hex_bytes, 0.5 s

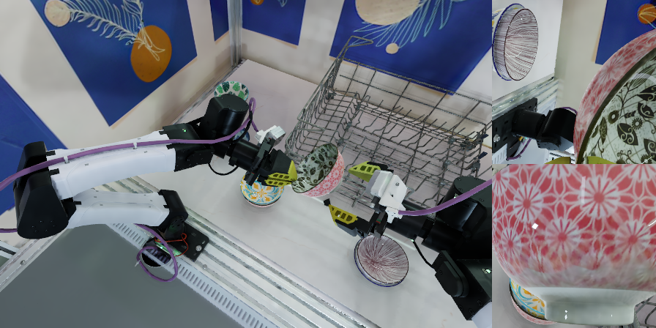R 183 445 251, -75 23 62, 54 -34 77, 76. L 93 476 298, 90 29 -34, 30 -95 -1, 4. Camera 707, -1 82 58, 100 1 0

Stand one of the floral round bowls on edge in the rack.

7E78008B08027FB80931A7EF8048077FC7F1806FFF
